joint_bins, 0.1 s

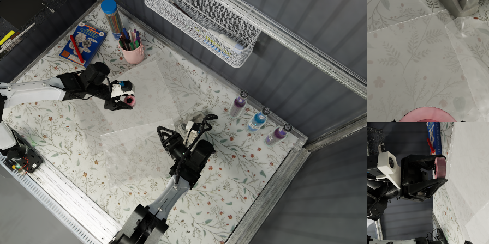R joints 2 107 61 6 -73 51, 398 -125 155, 18 97 -19, -4 -18 -98, 50. L joints -20 108 69 -9 28 20, 424 71 95, 39 -64 -66, -80 -59 9, 47. Camera 244 -343 1120, 23 18 -96, 62 -78 0

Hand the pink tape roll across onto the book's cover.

128 128 128 128 128 128 138 129 126 125 131 118 118 7
